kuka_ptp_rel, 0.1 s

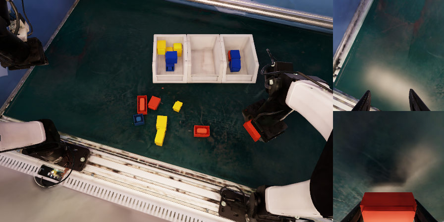R joints 9 88 49 -50 0 54, 236 -266 47, 0 0 -100, -71 -70 0, 63. L joints 31 67 54 -57 1 1, 215 428 151, 30 16 -94, 49 -87 1, 53. Camera -87 -78 699, 42 13 -90, 28 -96 -1

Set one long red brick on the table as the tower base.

R: PTP_REL {A1 0.73, A2 0.13, A3 -1.57, A4 2.55, A5 0.51, A6 0.53}
R: GRIP(22.1)
L: GRIP(52.0)
